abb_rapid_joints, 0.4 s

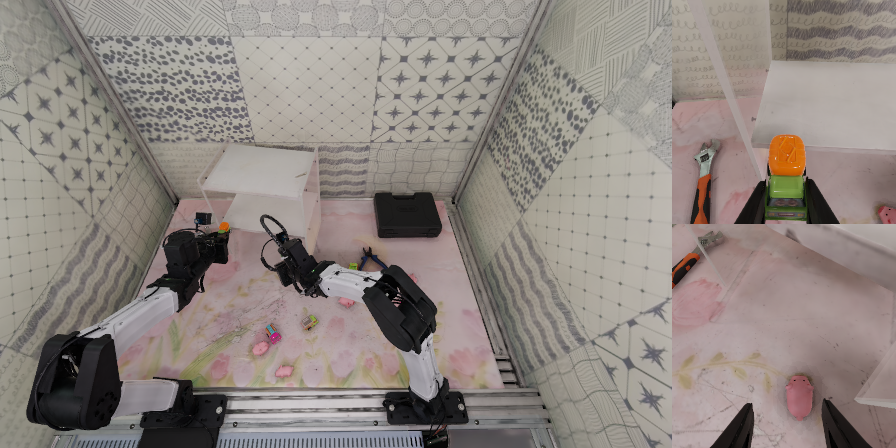R joints 48 114 75 -2 8 11, 377 74 96, 60 45 -66, 56 -83 -6, 50. L joints -6 77 41 15 1 2, 415 258 197, 92 -13 -37, -14 -99 0, 29. Camera -119 -69 903, 63 -1 -77, -1 -100 1
T_ROB_R: MoveAbsJ [47.9,114.3,74.9,-2.0,7.7,11.2], vmax, fine, tool0;
T_ROB_R: g_MoveTo 49.7;
T_ROB_L: MoveAbsJ [-6.2,77.4,40.6,15.3,0.9,2.1], vmax, fine, tool0;
T_ROB_L: g_MoveTo 28.6;

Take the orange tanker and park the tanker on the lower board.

T_ROB_R: MoveAbsJ [47.4,116.4,78.1,-5.7,9.6,10.6], vmax, fine, tool0;
T_ROB_R: g_MoveTo 49.2;
T_ROB_L: MoveAbsJ [-7.0,83.1,44.1,18.8,-0.1,1.5], vmax, fine, tool0;
T_ROB_L: g_MoveTo 17.2;
